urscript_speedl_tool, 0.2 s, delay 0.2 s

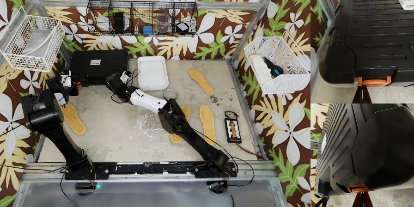R -231 808 622, -45 52 72, 62 77 -17, 0. L -459 812 611, -1 56 83, 100 0 2, 0. Camera 871, 2 85 52, 100 -2 0

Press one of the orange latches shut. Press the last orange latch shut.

speedl(in_tool([0.002, 0.003, 0.000, 0.00, 0.00, 0.00]), a=5) # right
rq_move(255) # right
speedl(in_tool([0.000, 0.000, 0.000, 0.00, 0.00, 0.00]), a=5) # left
rq_move(255) # left
